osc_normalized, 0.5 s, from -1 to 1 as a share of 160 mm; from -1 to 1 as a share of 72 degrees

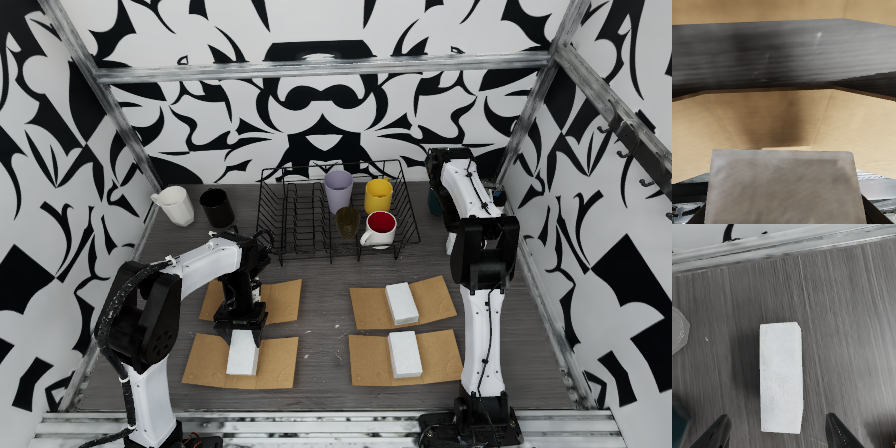R 454 -415 121, -5 -50 -87, -98 19 -5, 56. L 217 165 61, -50 5 -87, -14 -99 2, 58. Camera -101 -44 868, 62 -3 -78, -9 -100 -3

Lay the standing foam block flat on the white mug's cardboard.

[0.000, 0.000, 0.000, 0.000, 0.000, 0.000, -0.19, -0.002, 0.002, 0.000, -0.001, 0.004, 0.000, -0.11]
